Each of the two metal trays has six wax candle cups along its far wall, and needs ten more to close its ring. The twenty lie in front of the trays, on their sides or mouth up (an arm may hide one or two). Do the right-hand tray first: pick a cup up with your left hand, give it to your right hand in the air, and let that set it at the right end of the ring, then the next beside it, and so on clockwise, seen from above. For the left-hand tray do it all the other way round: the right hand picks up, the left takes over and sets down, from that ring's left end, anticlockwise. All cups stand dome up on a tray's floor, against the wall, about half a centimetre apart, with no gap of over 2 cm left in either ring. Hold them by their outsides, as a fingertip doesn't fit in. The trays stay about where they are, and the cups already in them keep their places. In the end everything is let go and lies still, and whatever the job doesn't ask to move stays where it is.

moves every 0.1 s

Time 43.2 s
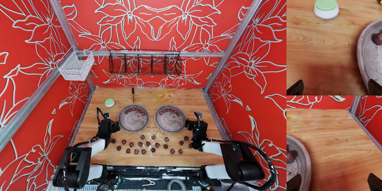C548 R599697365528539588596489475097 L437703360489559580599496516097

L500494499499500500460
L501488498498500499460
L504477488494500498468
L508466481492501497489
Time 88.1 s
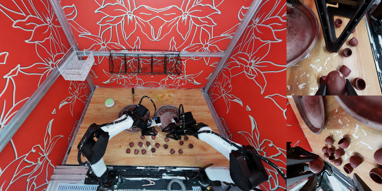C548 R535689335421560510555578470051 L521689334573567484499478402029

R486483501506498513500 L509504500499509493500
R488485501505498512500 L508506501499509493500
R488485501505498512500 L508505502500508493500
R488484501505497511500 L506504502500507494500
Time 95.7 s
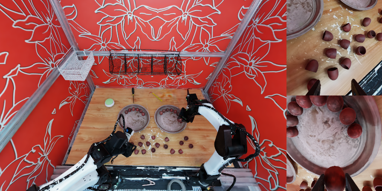C548 R568692363471594515581533451028 L484688314553576539581469450048

R521519500494510480500 L472522498495467508500
R517518499495509482500 L474521500496467507500
R515516498496508484500 L476521502498467507500
R514515498496508486500 L479519504499470506500
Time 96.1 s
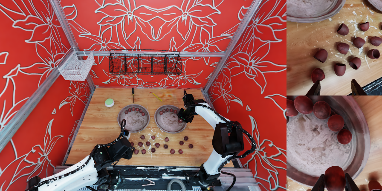C548 R571697364486598514582519446028 L480694312536581546593472476048

R513513498497507488500 L481518505500473506500
R512511498497506490500 L482514506501478505500
R511509499498505492500 L485512505502482504500
R510509499498504493500 L486511504502485503500
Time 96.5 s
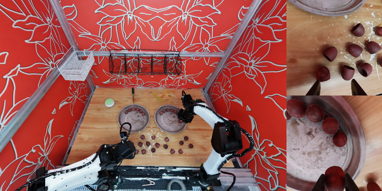C548 R572698364492599513581514443028 L478698312524584549597476494048

R509509498497504493500 L487512503502487504500
R508509498498504494500 L488510503503489503500
R507508498498504494500 L490507504504491503500
R507507499498503495500 L491503504504494502500
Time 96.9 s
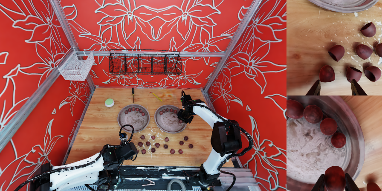C548 R572699364494599513581512443028 L477701312518585549598478502048

R508507498498503495500 L492501504504495502500
R508507499498503495500 L493501504504497502500
R507505499498502496500 L493501504504497502500
R505504498499502497500 L494501503503498502500
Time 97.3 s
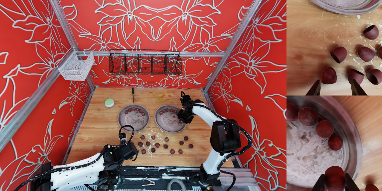C548 R573700364497599512580509441028 L475702312516584551598479505048

R503502498 L496500502
R501500498 L498499501
hold
hold
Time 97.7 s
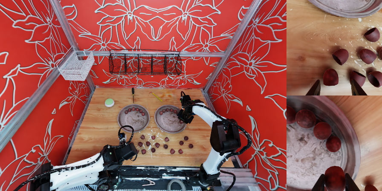C548 R574700364499599512580508440028 L475701313515583553598480505048

R499500498
R500501498
hold
hold
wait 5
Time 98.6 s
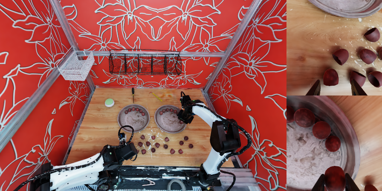C548 R574701364499599511580508440028 L475701313515583553598480505048

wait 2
R500507501497500500500 L500508499497501505500
R500514502495500500500 L499515498496501508500
R500518502494500499500 L500516498495501509500
R500518503494500500500 L502514499495501508500
R500513505496500500500 L503510501497500506500
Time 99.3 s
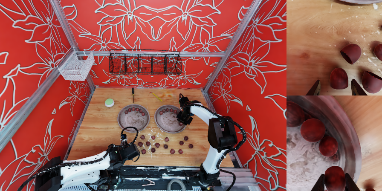C548 R574706362500600505580503440028 L473707312505588548599492506048

R499509506 L506505502498500503500
R499507506498500500500 L507504503499500502500
R499505506 L508500504
R499506507498500500500 L509499504500500500500
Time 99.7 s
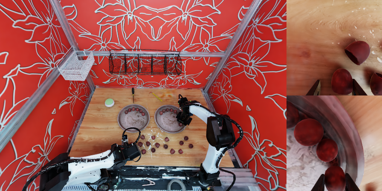C548 R574709362501600502580500440028 L472711311499589545600499505048

R500507506 L509500504499500501500
R500508506498500500500 L509501504499500502500
R500506505 L509498505
R500504505 L509495505
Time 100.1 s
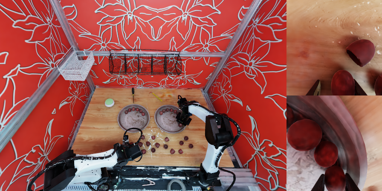C548 R574711362501600499580499440028 L472713311495590543600503505048

R499501506 L509494505
R499500506 L509494505
R499500506 L509494504
R500500506 L509494504
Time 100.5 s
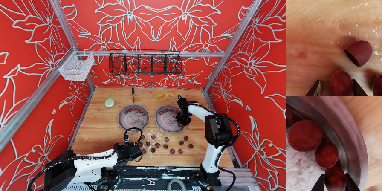C548 R574711363501600499580499440028 L473712311496590543600502505048

R500500505 L507495504
R500500503 L504497502
hold
hold
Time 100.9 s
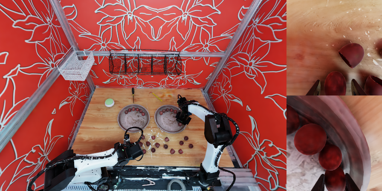C548 R574711364501600500580499440028 L474711312497590544600500505048

hold
hold
R500500499500500500514 L500500500500500500476
R500501499500500500509 L499500500500500500476
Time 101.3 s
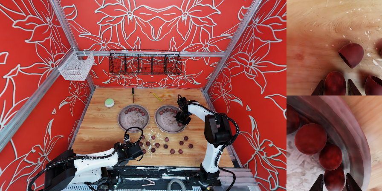C548 R574711364501600500580499440035 L475711312497590544600500505032

R500500499500500500505 L499500500500500500487
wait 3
L499500500500500500506
L500499500
R500499499
R500489500503500501500 L500488500503500493500
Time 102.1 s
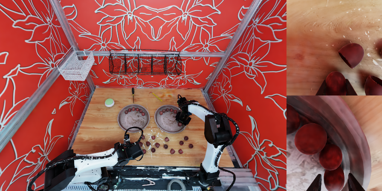C548 R574711364501600500580499440038 L475711312498590544600500505028

R500478500506500501500 L501478500506500487500
R499469500509499503507 L501470500509501482500
R498462499511498505507 L497473498508501484500
R495468497508497508511 L494483496505503490500
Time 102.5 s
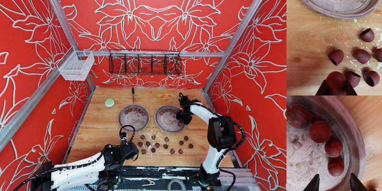C548 R573704364497600507581506441045 L477699313518582554597477504028

R493477494504496510508 L495488497502506495500
R486485488500494512505 L502488499502512497500
R478486482498492514500 L510485501502518497500
R469481477498491516500 L520481502503521496500
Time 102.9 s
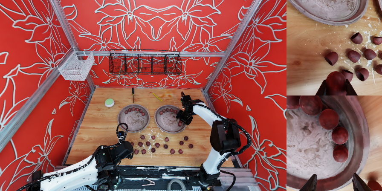C548 R570700361487599507582515445051 L476694314527579555596471496028

R463477475498491517500 L529477505504523494500
R461477474498491516500 L534473506505522492500
R459478472498491516500 L538472508506522491500
R460478471498491515500 L540473509507522491500
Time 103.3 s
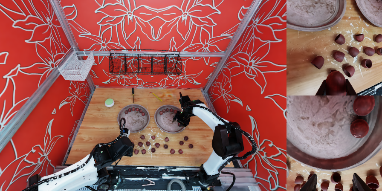C548 R559695355472596503584525452051 L483688315540576551592467478028

R461478472498492515500 L540474510507521490500
R460477473498492515500 L540473511507521489500
R460477472497493516500 L541472511508521488500
R461478472497493516500 L540472510508521488500
